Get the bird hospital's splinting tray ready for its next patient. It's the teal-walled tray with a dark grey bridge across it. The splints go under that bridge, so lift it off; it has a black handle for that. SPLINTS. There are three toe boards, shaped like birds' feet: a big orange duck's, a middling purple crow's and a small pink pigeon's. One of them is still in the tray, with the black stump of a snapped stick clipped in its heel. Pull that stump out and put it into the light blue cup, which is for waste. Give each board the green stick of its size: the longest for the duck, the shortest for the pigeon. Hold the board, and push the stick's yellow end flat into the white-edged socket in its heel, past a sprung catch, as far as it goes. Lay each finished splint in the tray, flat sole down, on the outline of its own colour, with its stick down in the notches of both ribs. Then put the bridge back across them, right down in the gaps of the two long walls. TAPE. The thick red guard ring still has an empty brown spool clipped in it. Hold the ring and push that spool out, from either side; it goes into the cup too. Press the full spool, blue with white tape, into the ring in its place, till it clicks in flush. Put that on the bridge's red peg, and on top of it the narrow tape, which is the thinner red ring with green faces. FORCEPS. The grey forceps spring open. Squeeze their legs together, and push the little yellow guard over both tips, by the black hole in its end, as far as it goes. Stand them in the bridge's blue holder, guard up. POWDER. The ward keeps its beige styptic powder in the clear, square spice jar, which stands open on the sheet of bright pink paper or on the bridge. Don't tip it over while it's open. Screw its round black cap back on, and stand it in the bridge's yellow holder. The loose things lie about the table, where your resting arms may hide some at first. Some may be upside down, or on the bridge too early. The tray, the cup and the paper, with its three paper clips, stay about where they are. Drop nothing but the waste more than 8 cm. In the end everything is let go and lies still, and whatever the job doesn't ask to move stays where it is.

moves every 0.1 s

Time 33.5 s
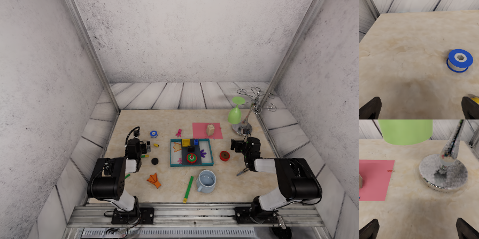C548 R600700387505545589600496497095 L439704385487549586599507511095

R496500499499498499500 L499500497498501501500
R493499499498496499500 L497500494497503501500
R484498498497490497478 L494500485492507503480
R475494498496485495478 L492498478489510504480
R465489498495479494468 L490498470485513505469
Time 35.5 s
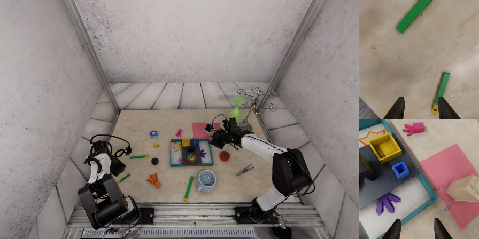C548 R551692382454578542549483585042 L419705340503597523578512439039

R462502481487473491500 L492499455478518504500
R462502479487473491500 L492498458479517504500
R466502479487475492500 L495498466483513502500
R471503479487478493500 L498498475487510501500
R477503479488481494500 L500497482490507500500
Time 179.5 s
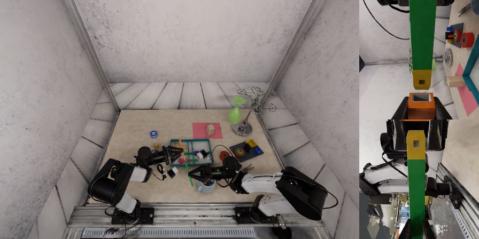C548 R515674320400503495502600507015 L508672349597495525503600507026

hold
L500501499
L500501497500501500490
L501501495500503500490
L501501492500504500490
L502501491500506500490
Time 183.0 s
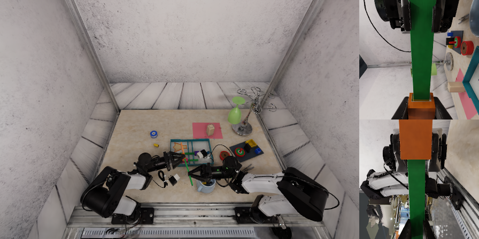C548 R514673320400503496502600508015 L510671341597494525504600508026

R501503499 L499505499
R501503499 L499505499
R501503499 L499505499
R501503499 L499505499
R501503499 L499504499
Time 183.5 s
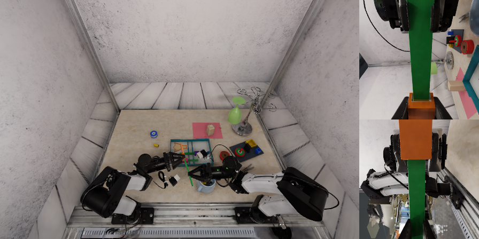C548 R514673320400503495502600508015 L510672341596494526504600509026

R501503500 L500504500
R501502500 L500503500
L500502500
hold
hold
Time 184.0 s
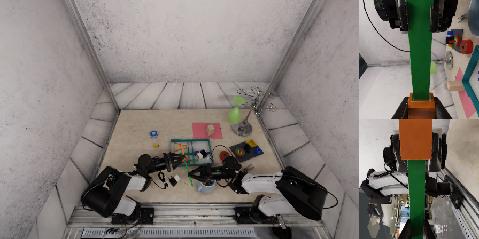C548 R515673319400502495502600507015 L510672341596494526504600509026

hold
R500500500500500499514
R500500500500500499506
hold
hold
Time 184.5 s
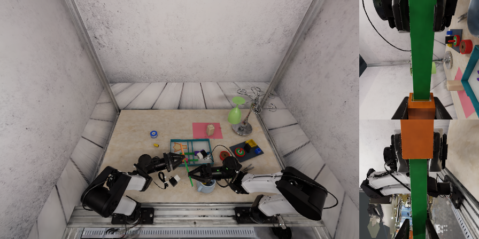C548 R515673319400502495502600507021 L510672341596494527504600508026

hold
hold
hold
R500500501501500500515
R500499501501500500515
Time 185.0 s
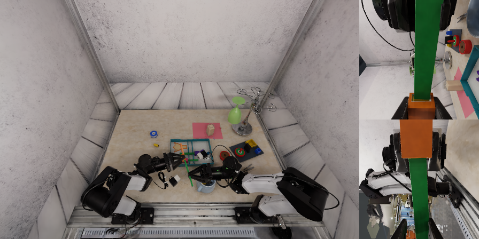C548 R515674319400503495503600507031 L510673341596495527504600508026

R506499501501500500508
R511499502
R523499507 L501499501499500501490
R532503509 L501499502
R535507515500500497506 L501498506495497503490
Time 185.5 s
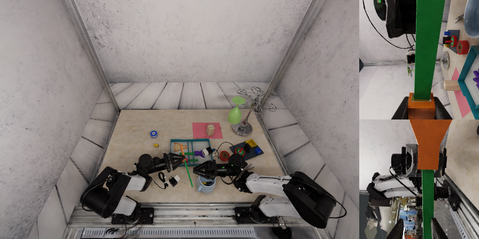C548 R522671325400502500502599510037 L510674341596497527502600505026

R532508519502501496506 L501497511493494505490
R520509511501499496500 L501495511494494504490
R513511515503502494500 L502499515491492507490
R509509523506505493500 L503507519486490510490
R507506525507506494500 L502506517487491509490
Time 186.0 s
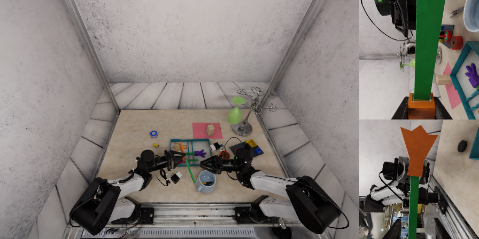C548 R530674334401507508509599514041 L510673345594506535495600495026

R510506532509509493500 L501506518487489509490
R511511536509511491500 L500511519484488511490
R510512533507510491500 L501508516487490509490
R513514535507511489500 L501505518487489509490
R516515537508512488500 L500507518486488510490
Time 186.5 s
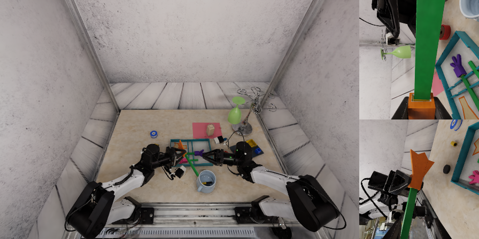C548 R535675346404515522520595525041 L510677350587525543484596477026

R515514533507510489500 L501504515488490508490
R517516534507510488500 L500505517487489508490
R520518534507510486500 L500509518484488509490
R519515530506509487500 L501508516486490508490
R522515530506509486500 L501507516486489508490
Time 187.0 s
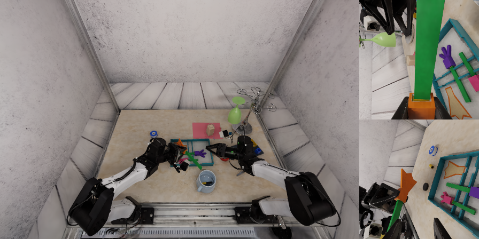C548 R542678359411525538537587531041 L511680356577542548477588460026

R525517530506509484500 L500509516485488509490
R523517527504508486500 L501507514487490507490
R527518527504508484500 L501507515486489508490
R530519526504508483500 L500508516485488508490
R527517523503507485500 L501506514487490507490
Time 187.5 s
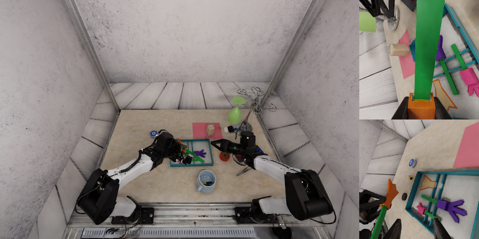C548 R551681368420535549554577533041 L511684361565558548473578443026

R530518522502506483500 L501507514487489507490
R533519521502505482500 L500510514486489508490
R531517519501505483500 L501508513487490507490
R533519516500504482500 L501508514487489508490
R535520514499503481500 L501510513486488509490
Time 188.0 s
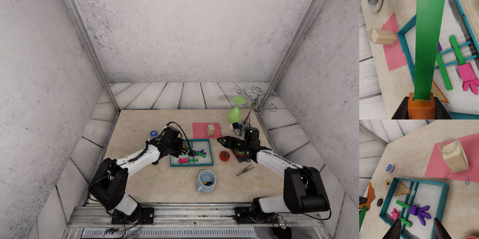C548 R565685377435549558573560532041 L511689367551574545473563427026

R533518512499503483500 L502508511487490507490
R537519510498502482500 L501511511486489508490
R538520507497501481500 L499513511485488509490
R535518506496501483500 L500511511487489508490
R537518503495500482500 L500512510486489508490
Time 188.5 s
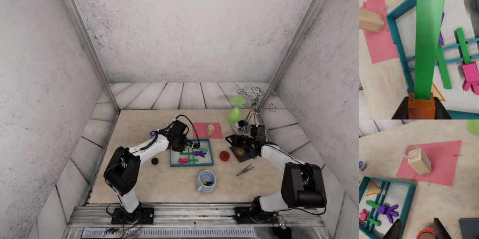C548 R578688382449560562585544529041 L512693373537584539477549416026

R539518500494499481500 L498514508485489509490
R536517499494499483500 L500512508486490508490
R538518495492498482500 L499514508485489509490
R539519492491496482500 L497516507484488510490
R535517492491497484500 L497515507486489509490
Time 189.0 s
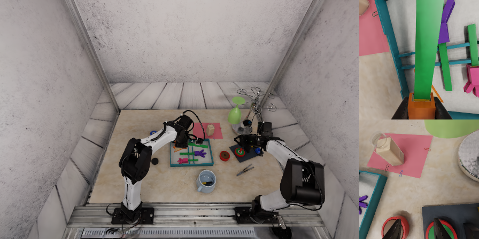C548 R595692382465573559594522528041 L513698379523594527484531406026

R537517488489496484500 L496517506485489510490
R535516485488495485500 L494518504484489510490
R534515485488494486500 L496516505485489510490
R530514484489495488500 L494516502485490509490
R522514484489495491500 L492514499486491508490
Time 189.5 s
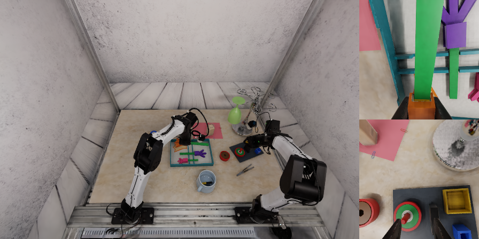C548 R609694379478583551595505531041 L515704383511598515492516402026

R517513485490495493500 L491512498488492507490
R514511488491496495500 L491510497490493506490
R511510489492497497500 L492509497491494506490
R509509491492498498500 L493508497492495505490
R508509491493498498500 L494508498493496505490
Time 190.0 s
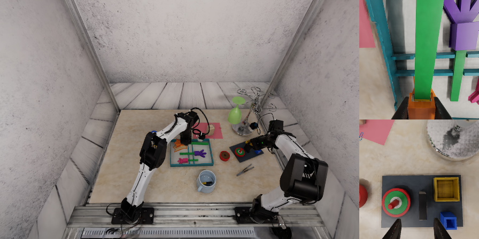C548 R614695376483587546594499535041 L514707385505600508497508400026

R508508492493499499500 L493508498493496505490
R508508492493499499500 L493509499493495505490
R506508493494499500500 L493508498493496504490
R503508495495500501500 L492507497494497503490
R501508495495500502500 L492504495495498503490
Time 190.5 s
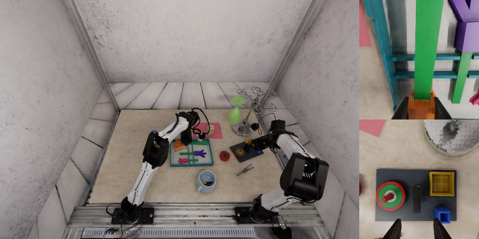C548 R617695375486589543593497537041 L514709385502600504500504400026

R500508496495501502500 L494503495496498502490
R499508497495501502500 L496503496496498502490
R499507497496501503500 L496503497497498502490
R499507498496501503500 L496503498497499501490
R499506498497501503500 L497503497
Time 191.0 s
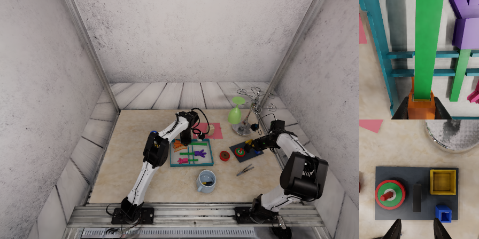C548 R617696374486590541593498537041 L513709385500600502501502400026

R499503498498501502500 L498502498
hold
hold
R499499501
R499499501
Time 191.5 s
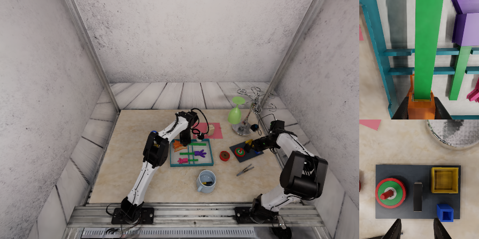C548 R617697373485591539593499537041 L512710385500600501501501400026

hold
hold
hold
L501503500500499500490
L501505500500498499490
L500508500499497499490
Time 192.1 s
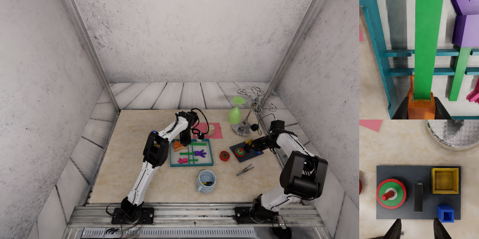C548 R617697374485591540593500537041 L513710385501600501502501400026

L500511500499497499490
L499513499498496499490
L498515499498496500490
L497514499498496500490
L497513499498496500490
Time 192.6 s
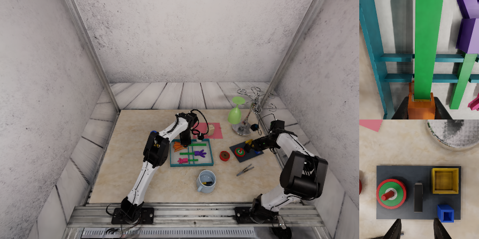C548 R617697374485591540593500537041 L513713384501600499505499400026

L498510499499497500490
L498507500
L498506500
L498505499
L498505499
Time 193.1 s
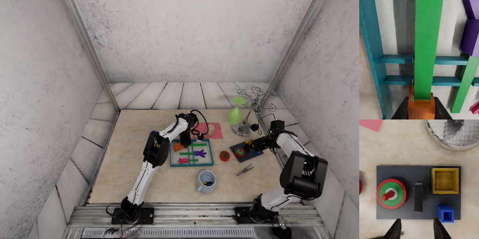C548 R617697374485591540593500537041 L513714384502600499507499400026

L498505499
L498503499
hold
hold
hold
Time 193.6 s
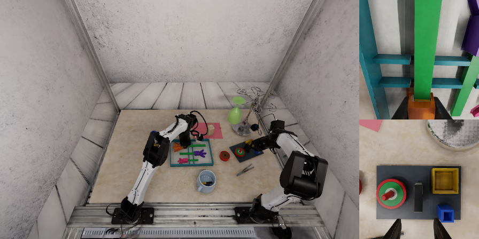C548 R617697374485591540593500537041 L512716384501600498508498400026

L500498501
L500498500
L500498500
L500498500
L500498500
L500498500
L501498500
hold
L500498500
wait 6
L500500500
L500501500
L500503499
L500505499499500501490
L500504500
L500503501
L500504503
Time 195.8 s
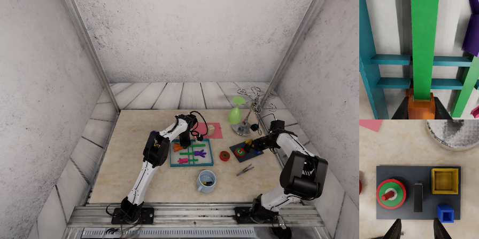C548 R617697374485590540593500537041 L512716384501600498508498400026

L500505504499501500490
L500506505
L500508505499501499490
L500510502
L500511500
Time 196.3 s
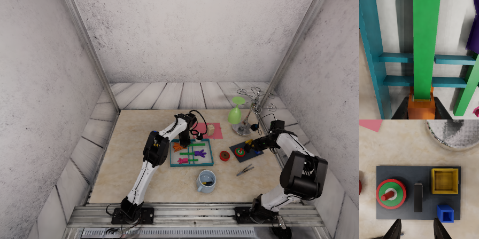C548 R617697374485590540593500537041 L512715385502600499508498400026

L501512499
L501513498
L501511498
L501509499
L501508499
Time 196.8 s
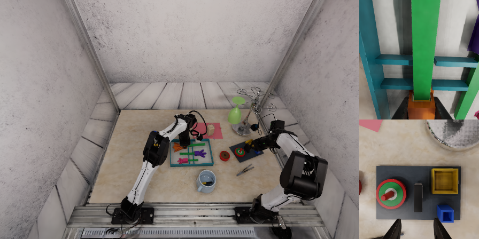C548 R617697374485590540593500537041 L512717385503600498508498400026

L501508499
L501508499
L501508499
L501507499
L501506499
L500506499
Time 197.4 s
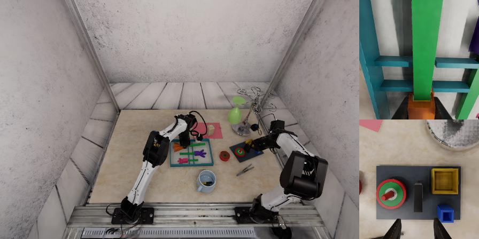C548 R617697374485590540593500537041 L512717385503600498507498400026

L500505499
L500505499
L500505499
L500505499
L499504499
L499502499
L499500499
L499497499
L499495499
L499493498
L500492498
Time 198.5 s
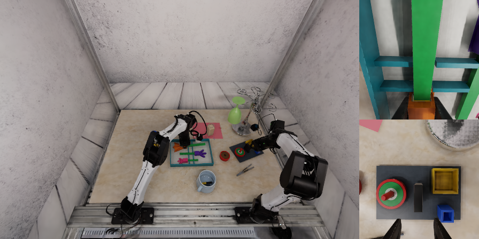C548 R617697374485591540593500537041 L512717385503600498507498400026

L500492498
L499492498
L499492498
L499492498
L499492499
L499492499
L499492498
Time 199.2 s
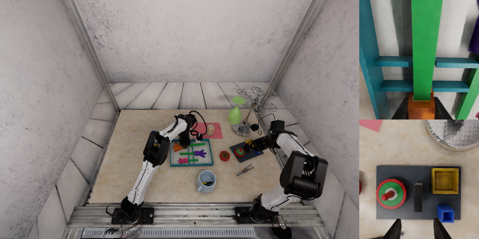C548 R617697374485591540593500537041 L512717385503600497507497400026

L499493499
L500493500
L501493502
L501494502
L501494502
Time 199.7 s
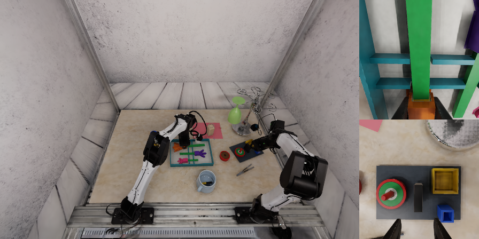C548 R617697374485591540593500537041 L511717384502600496507496400026

L501495502
L501495502
L501495502
L501495502
L501495502
L501496502
L501496502
L501496501
L501497501
L500497501
L500497501
L500497501
L500497501
L500497501
L500498501
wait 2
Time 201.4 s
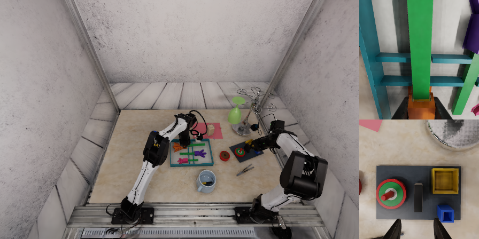C548 R617697374485591540593500537041 L512715385502600497508497400026

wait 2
L501501500501502500490
L501500500502504499490
L502499500503505499490
L502499498503506499490
L502500499502505499490
L502503498501504500490
